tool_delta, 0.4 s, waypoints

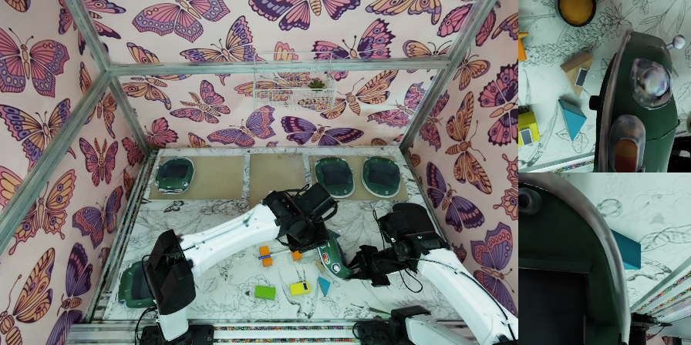R 241 771 260, -60 80 2, 12 11 -99, 19. L 145 698 317, 45 89 8, 88 -45 14, 32. Camera 883, -1 77 63, 100 2 0

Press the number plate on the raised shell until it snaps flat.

R499499500500499500481 L500500500499500500501
